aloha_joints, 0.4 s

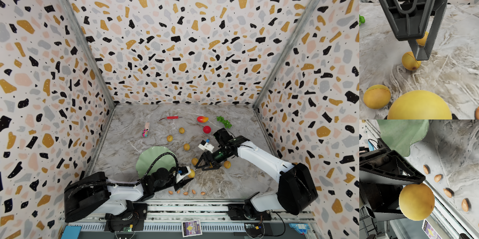R joints 29 82 56 -52 -54 18, 167 -62 152, -27 76 -59, 16 -56 -81, 66. L joints -62 73 12 42 4 7, 146 -3 109, 38 -87 -31, -92 -37 -10, 45. Camera -137 54 876, 65 -1 -76, 0 -100 1
[-1.090, 1.268, 0.210, 0.736, 0.068, 0.124, 0.49, 0.498, 1.433, 0.972, -0.907, -0.944, 0.308, 0.71]

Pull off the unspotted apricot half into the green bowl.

[-1.083, 1.259, 0.213, 0.752, 0.076, 0.121, 0.47, 0.498, 1.433, 0.971, -0.905, -0.951, 0.308, 0.71]
